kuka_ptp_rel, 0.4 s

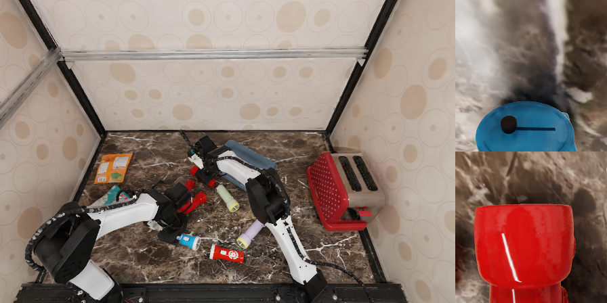R joints 37 140 118 -44 -5 -14, 457 35 26, 27 30 -91, 77 -64 2, 54. L joints -39 94 52 -46 9 -109, 196 115 24, -7 -15 -99, 94 -33 -2, 57. Camera -125 -51 885, 64 -1 -77, -2 -100 0

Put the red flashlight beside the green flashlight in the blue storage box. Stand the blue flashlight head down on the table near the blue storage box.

R: PTP_REL {A1 0.05, A2 -0.31, A3 -0.61, A4 0.45, A5 0.23, A6 0.07}
R: GRIP(49.0)
L: PTP_REL {A1 -0.01, A2 -0.11, A3 0.00, A4 0.05, A5 -0.03, A6 -0.19}
L: GRIP(47.1)
